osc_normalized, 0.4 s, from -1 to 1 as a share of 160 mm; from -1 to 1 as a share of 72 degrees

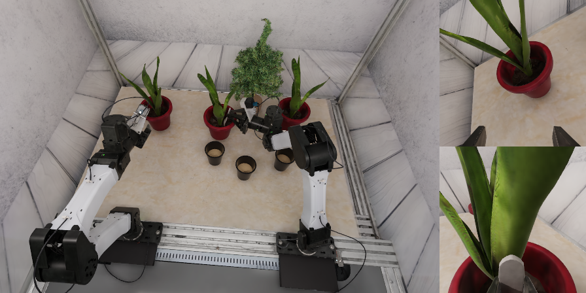R 461 -13 156, 36 93 -2, 93 -36 -2, 18. L 327 315 227, 91 3 -42, -18 -87 -46, 55. Camera -174 -5 881, 55 3 -84, 7 -100 1

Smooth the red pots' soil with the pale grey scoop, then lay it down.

[0.096, -0.035, -0.004, 0.000, -0.001, 0.002, 0.91, 0.000, 0.000, 0.000, 0.000, 0.000, 0.000, -0.14]
